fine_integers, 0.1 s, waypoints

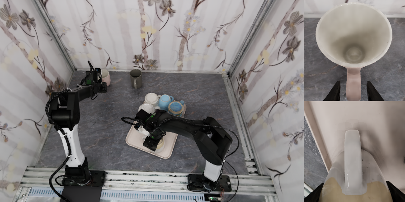R 186 -38 66, 0 1 -100, 90 -44 0, 89. L 551 320 62, 70 0 -72, 0 -100 0, 39. Camera -142 -36 921, 56 2 -83, 4 -100 0
18563,-3757,6584,-26617,-16561,-137,8863,55142,31987,6194,29086,-45,11808,3916

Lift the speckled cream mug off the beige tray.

17662,-4351,6601,-26695,-16608,363,4819,53556,31908,8699,28782,-95,12335,3994
